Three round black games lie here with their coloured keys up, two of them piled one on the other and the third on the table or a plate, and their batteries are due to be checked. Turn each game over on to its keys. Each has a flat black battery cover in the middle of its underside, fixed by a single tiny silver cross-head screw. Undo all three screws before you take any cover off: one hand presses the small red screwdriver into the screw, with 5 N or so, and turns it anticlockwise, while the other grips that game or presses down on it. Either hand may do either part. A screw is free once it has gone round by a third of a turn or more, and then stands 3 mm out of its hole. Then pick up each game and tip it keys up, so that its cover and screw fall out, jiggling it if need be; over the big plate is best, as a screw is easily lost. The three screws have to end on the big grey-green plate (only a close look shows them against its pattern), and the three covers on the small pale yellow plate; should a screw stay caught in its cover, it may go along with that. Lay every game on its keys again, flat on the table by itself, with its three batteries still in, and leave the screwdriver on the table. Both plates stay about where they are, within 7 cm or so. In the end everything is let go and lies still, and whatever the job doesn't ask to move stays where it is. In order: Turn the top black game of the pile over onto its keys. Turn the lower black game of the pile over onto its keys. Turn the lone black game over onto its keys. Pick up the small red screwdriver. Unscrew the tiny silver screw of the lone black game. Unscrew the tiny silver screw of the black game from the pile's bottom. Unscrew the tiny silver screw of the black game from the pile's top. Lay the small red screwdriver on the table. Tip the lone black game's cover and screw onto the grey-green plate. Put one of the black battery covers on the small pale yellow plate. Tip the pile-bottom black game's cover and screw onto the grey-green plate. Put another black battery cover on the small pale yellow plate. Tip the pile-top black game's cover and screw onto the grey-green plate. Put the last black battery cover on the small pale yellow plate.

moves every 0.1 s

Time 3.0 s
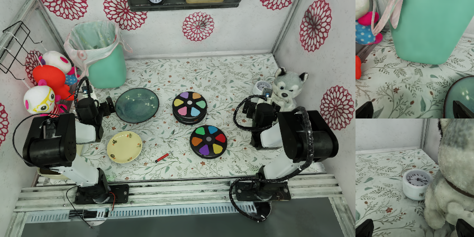C558 R585683391530527592596492472092 L407685395481537591597493523091

R500500500493495479479 L510499504498503500472
R500500500485489457479 L520499507496506499472
R500500500481486446488 L532497512493509499486
R500500500480486444500 L539492517492511499500
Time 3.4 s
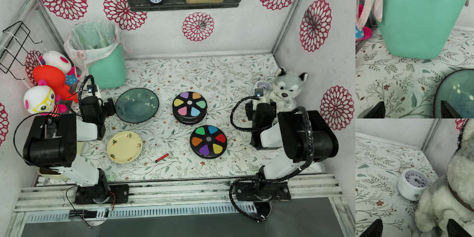C558 R585684391530528591589458484071 L413686396487542590598494517064

R500500500481486446500 L541490518491512499500
R497497498486488460500 L541492515490511500500
R493494496491490473500 L542496512489511500500
R489492495495491483500 L544498510488511500500
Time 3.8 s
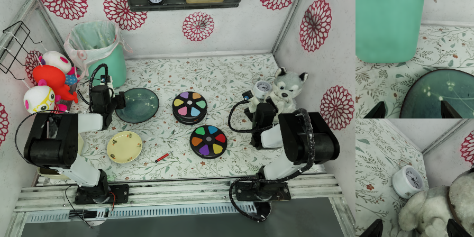C558 R584685390531529591568427500071 L427683402499549587600495504064

R490494495498493490500 L531500507490508500500
R485495493497491491500 L531503505489508500500
R480494490496489491500 L534506503487508501500
R475489488497487491500 L542504505487510501500
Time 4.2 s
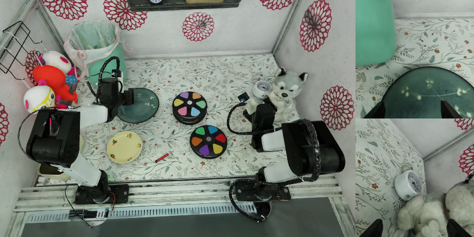C558 R580682387525528593561421507071 L438682405508557582600496493064

R480492491497489493500 L533502504490508501500
R480498490495489492500 L531502502490507502500
R479502488494488491500 L534503500488508502500
R474499486494486490500 L541500502488509503500
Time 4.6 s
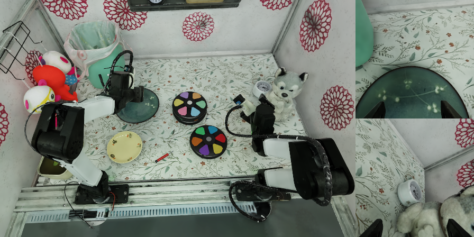C558 R574678384517527595555417514071 L450681406515564575599496484064

R480499489496489492500 L534500500490507502500
R480502489495489492500 L532503497490507502500
R479506488495488491500 L533504495488507503500
R475504486495486490500 L540502497488509504500
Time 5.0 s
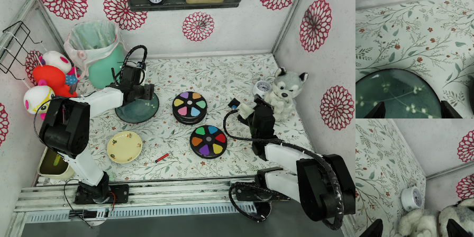C558 R568677381508528596546414521071 L462680407520571568597497475064

R480503488497488492500 L533500497490507503500
R480504489497488492500 L532502493490507503500
R478506488497487491500 L533503491489507504500
R474505486497485490500 L539502492488508505500
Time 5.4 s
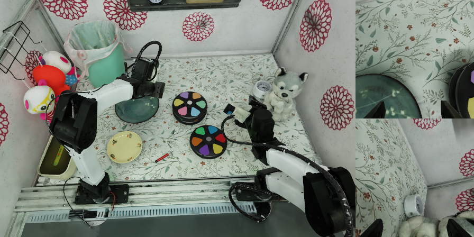C558 R562676377498528596537411527071 L473679407524577560594497466064

R480503489498489492500 L532502493490507504500
R480505488498489492500 L530503489490507505500
R479507488498488491500 L531504486489507506500
R476507486499485490500 L537502486488508507500
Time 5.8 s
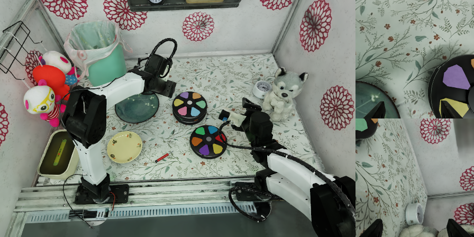C558 R556676373489529595527409531071 L485678405526582551591498458064

R482504489500488492500 L529502488490506505500
R480505488500488492500 L527504484490506506500
R476505487500486491500 L527505482489506507500
R474505485500485491500 L531503483489507507500
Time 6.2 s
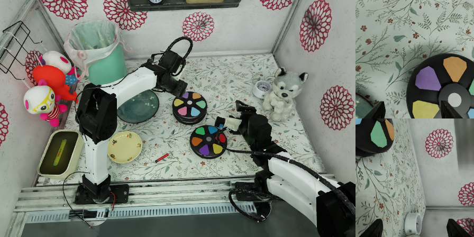C558 R551677370480529594518407533071 L495677403526586544587499451064

R471504483501482490500 L535503481489508508500
R467504481502480488500 L535504477488508509500
R464505479503478487500 L525505480489506508500
R466505480504479488500 L513507483491503507500
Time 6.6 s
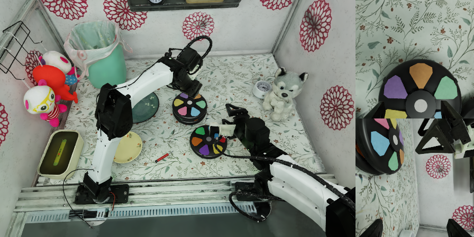C558 R541676364463528589501405531071 L510675399526590535581499442064

R474506484503483490500 L502509486492501506500
R479505487503486491500 L498507491494500505500
R482503489503488493500 L497505495496499503500
R483502490503489494500 L497504497497499503500
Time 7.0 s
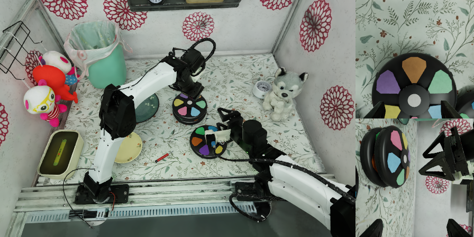C558 R535677360453529584490404527071 L511676396523592531581499441064

R485502491502490495500 L498504497498499502500
R487502492502492495500 L499503498
R488502493502492496500 L499503499
R488501494502493496500 L498503500
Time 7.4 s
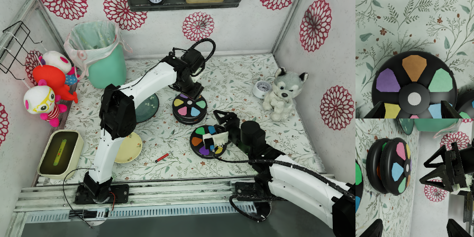C558 R532677358449530580484405525071 L510677396522593530581499441064

R489501494502493497500 L499502500
R489499495502494498500
R492497496502495499500
R494496498502497499500
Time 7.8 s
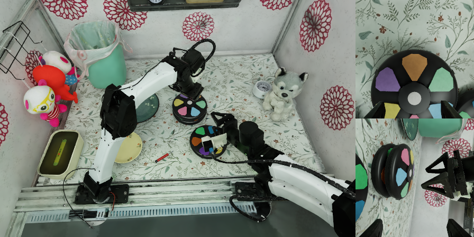C558 R530679357446531578480405524071 L510677396522593529581499442064

R496496499502498500500
R496495499
R497495500
R497496500
R497496500
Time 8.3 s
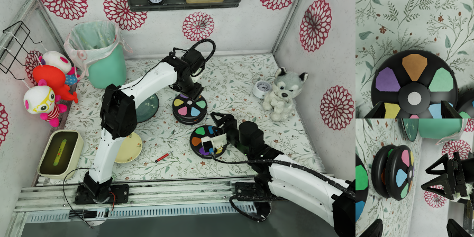C558 R530679356446531578480405524071 L510677396522593529581499442064

R498496500
R498495500
R499495501
R499495501
R499496501
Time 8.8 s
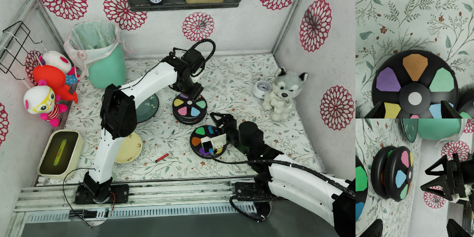C558 R530678356445531578479405523071 L510677396521593530581500442064

R499497501
R500497500
R500498500
hold
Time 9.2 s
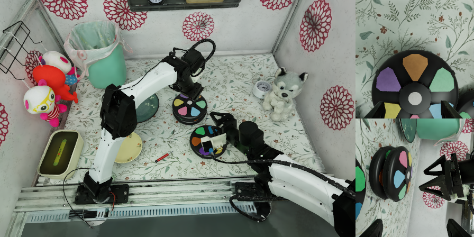C558 R529678356445530578480405522071 L510677396521593530581500442064

hold
hold
hold
hold
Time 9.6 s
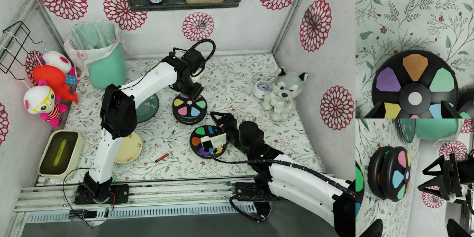C558 R529677356445529578480404522071 L510677396521593530581500442064

hold
R500502500
R500499498499499500500 L499504499
R499496497 L498508497
R498493495500498500500 L496515495
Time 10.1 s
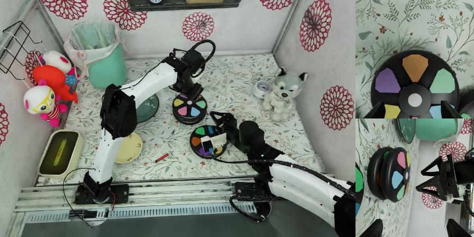C558 R529676356444529578480404522071 L510679396521593529581500442064

R498495495 L495518493501500499500
R499499495 L497507495502500498500
R500504497498499498500 L500495499504500496500
R501506499497500498500 L503487502506500494500
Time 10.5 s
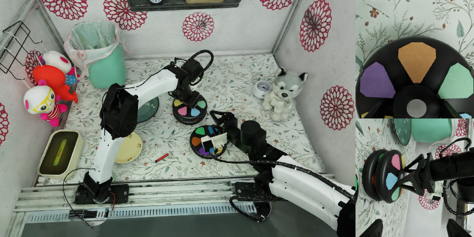C558 R529673355443528577481404520071 L508688394519595527581500442064

R501505499 L501487500505500495500
R501504500 L500491499504500496500
R501503500 L501493500503500497500
R500502500 L500495499503500497500
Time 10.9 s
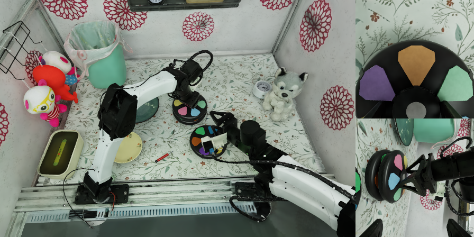C558 R529674355443529577480404521071 L509688394521593529581500442064

R500502500 L499498498502500498500
L498501497
L498504497
L497504496
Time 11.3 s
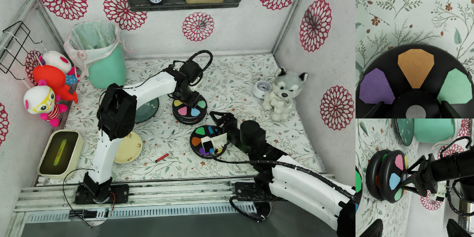C558 R529674355443529577480404522071 L509688395523592531581500442064

L497503496
L497504495
L496504495
L496503495
L496504495
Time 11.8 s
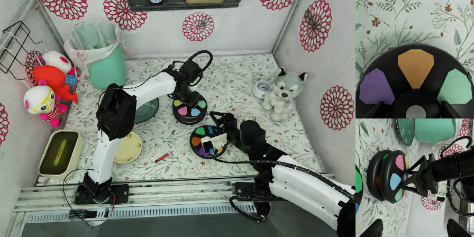C558 R529675355443530576480405522071 L509688395523592532581499442064

L496503495
L497503495
L497504495
L497503495
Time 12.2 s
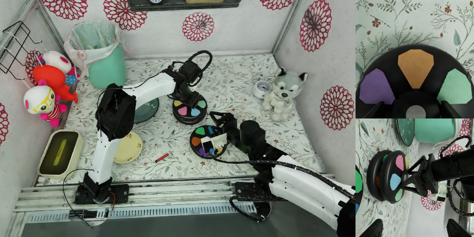C558 R529675355443530576480405522071 L509688395524592532581499442064

L497503495
L497503496
L497503496
L498503497
L498503497
L498503497
L498502497
L498503497
L498502497499500501466
L498502497499500501466
L498502499499500501479
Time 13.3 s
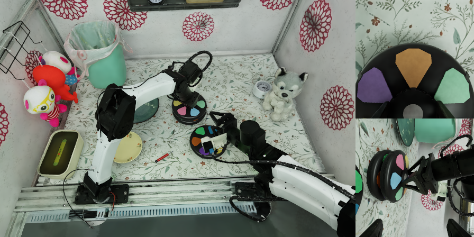C558 R529675355443530576480405522071 L509688394523592532581499442051

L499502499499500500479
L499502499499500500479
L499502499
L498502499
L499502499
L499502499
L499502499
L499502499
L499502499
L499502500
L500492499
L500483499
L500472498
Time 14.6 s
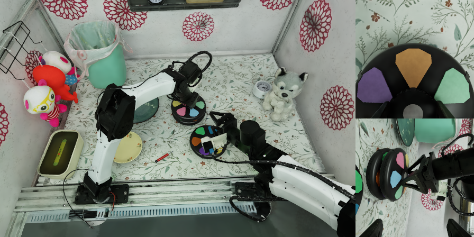C558 R529675355443530576480405522071 L507688393521593529581500442051

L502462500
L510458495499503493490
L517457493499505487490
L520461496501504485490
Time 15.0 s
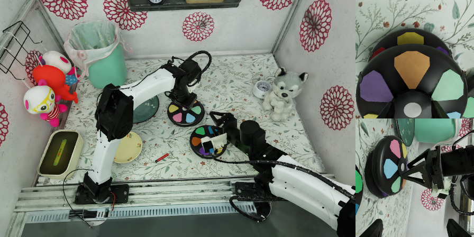C558 R529675355443530576480405522071 L505686387518597518581496441036

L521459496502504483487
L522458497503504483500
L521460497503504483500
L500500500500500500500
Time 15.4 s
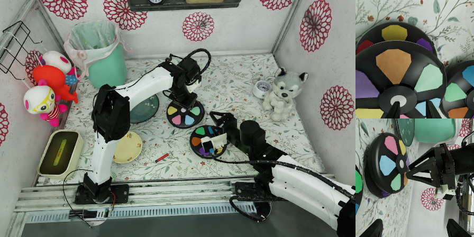C558 R529675355443530576480405522071 L506682382524597511579487440030

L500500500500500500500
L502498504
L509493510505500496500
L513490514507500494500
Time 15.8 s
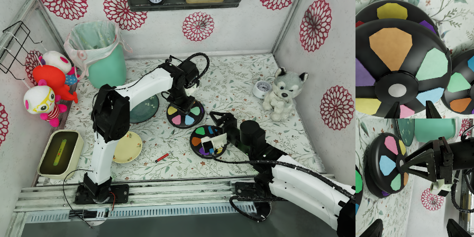C558 R529675355443530576480405522071 L503684379519598505579488440030

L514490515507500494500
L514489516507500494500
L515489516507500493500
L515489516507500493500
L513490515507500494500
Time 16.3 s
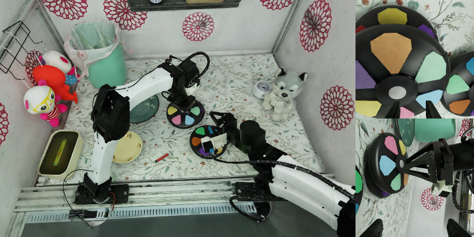C558 R529675355443530576480405522071 L504683380521597507579487440030

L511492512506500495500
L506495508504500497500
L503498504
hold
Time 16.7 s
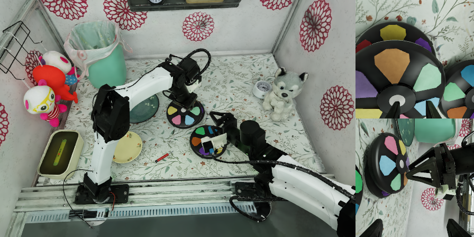C558 R529675355443530576480405522071 L506682382525596511578487439030

hold
hold
hold
L494501501503499502534
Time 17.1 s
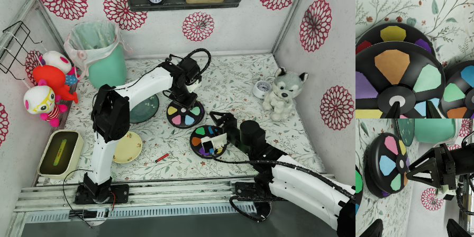C558 R529675355443530576480405522071 L506682383525596512578487439038

L490502502507497503534
L486505503510496503518
L483503502512495503500
L489492505512496501500
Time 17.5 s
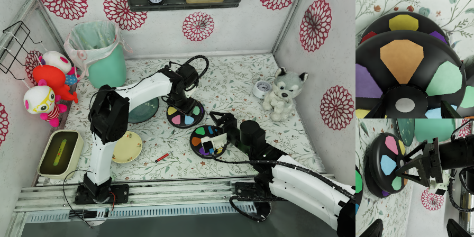C558 R529675355443530576480405522071 L503687382519597516581494441063

L496490507510498499500
L499493506508499498500
L498500502505499499500
L497498499503499499500
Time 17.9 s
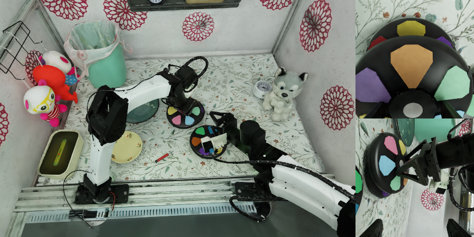C558 R529674355443530576480405522071 L502688384518596523582498442063

L499496500503499499500
L499498500503500499500
L499501499
L498502498
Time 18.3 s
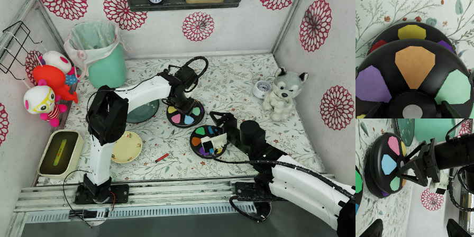C558 R529674355443530576480405522071 L503688385520595525582499443063

L497502497
L496502495
L496502495
L496502494
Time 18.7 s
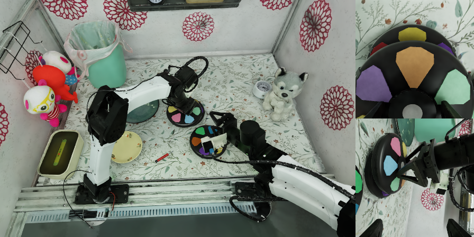C558 R529674355443530576480405522071 L503688385520594527582499443063

L496502494
L496502495
L496502495
L497502496
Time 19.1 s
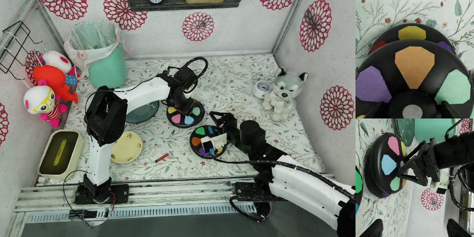C558 R529674355443530576480405522071 L503689385520594527582499442063

L497502497
L498502498
L498501498
L498502498
L498502498
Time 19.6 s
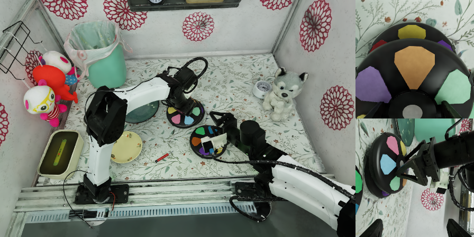C558 R529674355443530576480405522071 L502689385520594527582499442063

L498501498
L498502499
L498501499
hold
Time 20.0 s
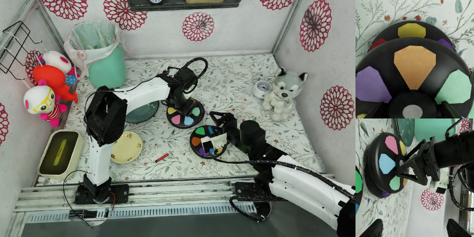C558 R529674355443530576480405522071 L502689384520594526582499442063

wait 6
L500493500
L501485500
L501478500
L503470503
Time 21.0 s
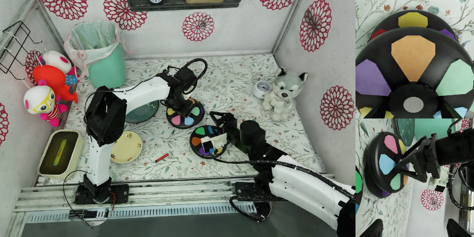C558 R529674355443530576480405522071 L500688382516596523582500442063

L507471507503500496500
L508476508504500496500
L508482507504500496500
L509482508504500495500
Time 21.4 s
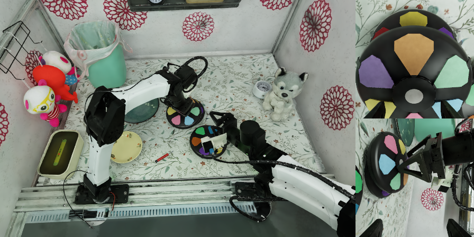C558 R529674355443530576480405522071 L500686382515597522582500442063

L510482509505500494500
L510481510505500494500
L510483509505500495500
L508486507504500495500
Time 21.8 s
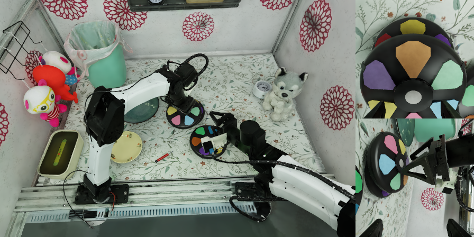C558 R529674355443530576480405522071 L501683383517596524582500442063

L506491504503500497500
L503496502
L502498501
hold
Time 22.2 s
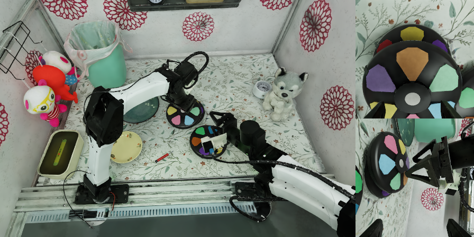C558 R529674355443530576480405522071 L502682384519595526582499442063

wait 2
L496503496499500500500
L492507492497500501500
L492508491497500501500
L493514491497500502500
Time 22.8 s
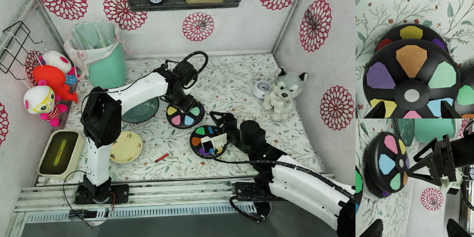C558 R529674355443530576480405522071 L501681383520595526582498442063

L494519493497500502500
L495518494497500502500
L496517496497500502500
L498516497
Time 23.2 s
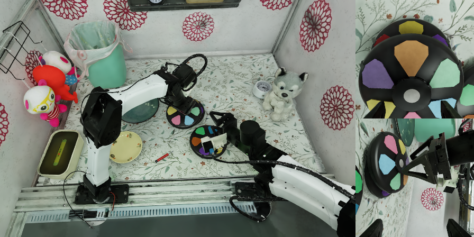C558 R529674355443530576480405522071 L501683382520595525581498442063

L498517497
L497520497497500502500
L497523497497500502500
L497524497497500503500
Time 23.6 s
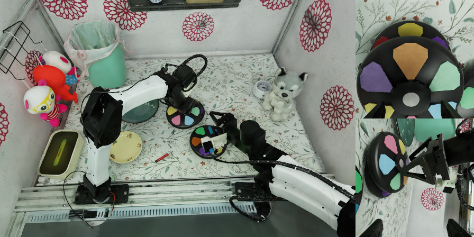C558 R529674355443530576480405522071 L501685383521594526581498442063

L496522496497500503500
L496520496497500503500
L495520496496500503500
L495519496496500504500
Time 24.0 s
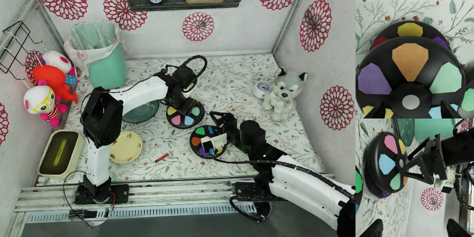C558 R529674355443530576480405522071 L502685383521594526581498442063

L495518496496500504500
L495518496496500504500
L495518496496500503500
L496516496497500503500
L497511497498500502500
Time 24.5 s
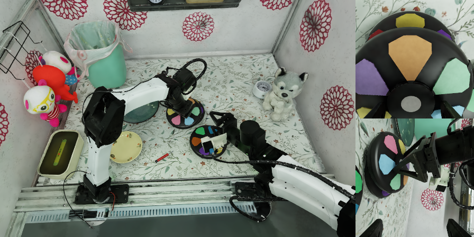C558 R529674355443530576480405522071 L501689382519595524581498442063

L499504500
L499503500
L499503499
L499502499
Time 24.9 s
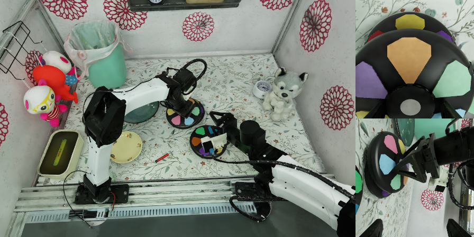C558 R529674355443530576480405522071 L501689382519595524581498442063

L498501499
L498501499
L498501499
L498501499
L498501499
L498501499
L498501499
L499501499
L499501499
L499501499
L499501499
L499501499
L499503499
L499504499
L499504499
L499504499
L499504499
L499504499
L499504499
L499504499
L499503499
L499503499
L499504499499500501466
L499504499499500501466
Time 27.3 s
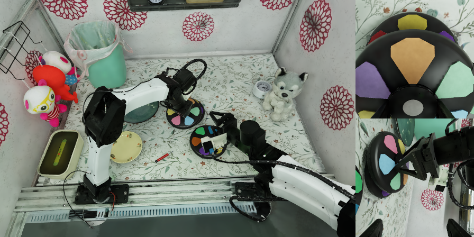C558 R529674355443530576480405522071 L501689382519595525582499442052

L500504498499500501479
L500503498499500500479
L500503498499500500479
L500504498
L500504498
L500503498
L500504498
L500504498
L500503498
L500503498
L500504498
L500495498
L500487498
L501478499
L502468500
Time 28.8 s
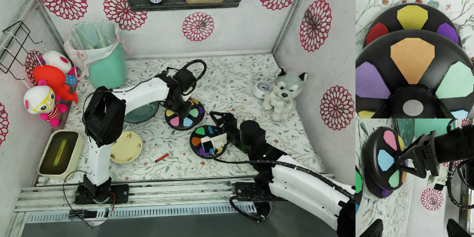C558 R529674355443530576480405522071 L499689380515597521582499442051

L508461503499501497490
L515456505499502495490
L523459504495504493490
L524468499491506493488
